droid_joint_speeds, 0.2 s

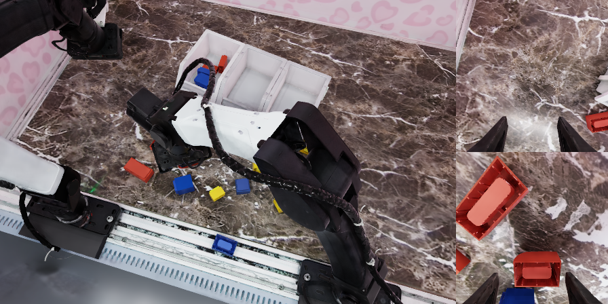R joints 69 125 94 -50 7 32, 178 106 35, 14 10 -98, 58 -81 0, 70. L joints 2 83 65 -49 -6 -13, 336 334 151, 38 12 -92, 29 -96 0, 52. Camera -93 -75 714, 42 11 -90, 27 -96 1

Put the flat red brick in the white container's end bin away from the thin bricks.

[-0.01, 0.06, -0.02, 0.08, 0.00, -0.01, 0.24, 0.00, 0.00, 0.00, 0.00, 0.00, 0.00, 0.43]
